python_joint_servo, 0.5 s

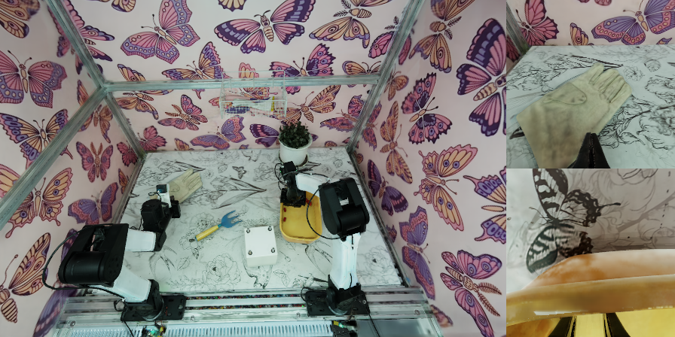R joints 17 116 76 -42 6 27, 383 -205 17, 16 -3 -99, -19 -98 0, 26. L joints 0 90 19 49 -1 1, 383 305 92, 93 2 -37, 1 -100 -1, 0. Camera -134 -38 874, 65 0 -76, -2 -100 -2
right.servo_j([0.295, 2.025, 1.329, -0.736, 0.098, 0.474])
right.gripper.move(0.026)
left.servo_j([-0.004, 1.568, 0.339, 0.849, -0.018, 0.017])
left.gripper.move(0.000)

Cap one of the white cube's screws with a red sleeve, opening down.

right.gripper.move(0.014)
